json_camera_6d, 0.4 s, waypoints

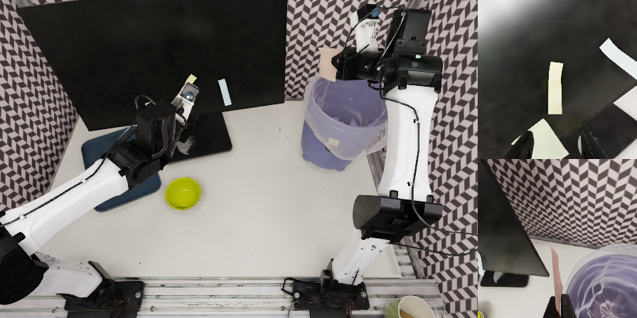R 235 -237 687, -37 -38 85, 93 -14 34, 2. L -152 -137 733, 9 -67 74, 84 44 30, 42. Camera 861, 1 -55 -84
{"right": {"position": [0.235, -0.237, 0.687], "rotation": [0.008, -0.913, -0.408, 0.929, -0.144, 0.340], "gripper": 0.002}, "left": {"position": [-0.152, -0.137, 0.733], "rotation": [0.531, -0.598, -0.600, 0.843, 0.445, 0.303], "gripper": 0.042}}

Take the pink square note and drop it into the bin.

{"right": {"position": [0.306, -0.213, 0.742], "rotation": [-0.018, -0.944, -0.328, 0.987, -0.069, 0.143], "gripper": 0.000}, "left": {"position": [-0.152, -0.156, 0.760], "rotation": [0.592, -0.612, -0.524, 0.806, 0.444, 0.392], "gripper": 0.042}}
